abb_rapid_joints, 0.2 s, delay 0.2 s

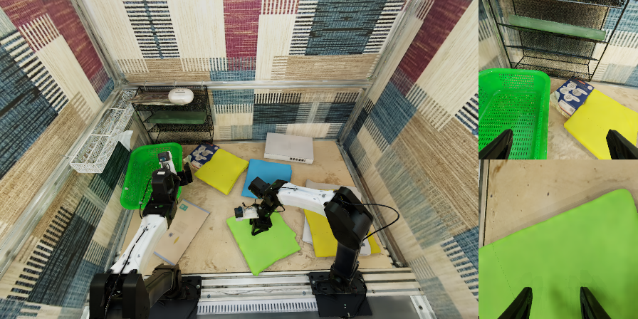R joints 44 107 71 -48 -28 -48, 199 -1 57, -27 40 -87, 96 11 -25, 48. L joints -2 63 40 8 -6 -7, 387 305 246, 96 7 -28, 10 -99 9, 91. Camera -112 60 890, 63 -1 -77, -3 -100 -1
T_ROB_R: MoveAbsJ [44.3,106.7,71.0,-47.9,-28.2,-47.8], vmax, fine, tool0;
T_ROB_R: g_MoveTo 47.8;
T_ROB_L: MoveAbsJ [-2.1,63.3,39.6,8.4,-6.3,-6.9], vmax, fine, tool0;
T_ROB_L: g_MoveTo 91.2;

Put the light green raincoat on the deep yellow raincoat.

T_ROB_R: MoveAbsJ [27.4,97.0,67.7,-59.8,-32.3,-19.8], vmax, fine, tool0;
T_ROB_R: g_MoveTo 50.0;
